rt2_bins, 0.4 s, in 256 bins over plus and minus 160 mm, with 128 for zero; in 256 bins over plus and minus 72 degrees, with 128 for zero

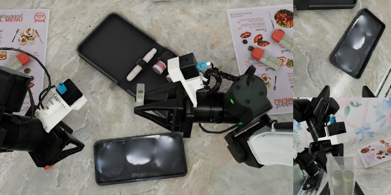R 243 1 192, 3 100 3, 92 -2 -39, 25. L 194 138 128, 12 -58 -80, -75 -58 31, 41. Camera 3 -4 850, 36 0 -93, 0 -100 0

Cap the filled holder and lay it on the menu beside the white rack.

0 129 128 128 128 128 128 255 113 156 97 180 147 105 139
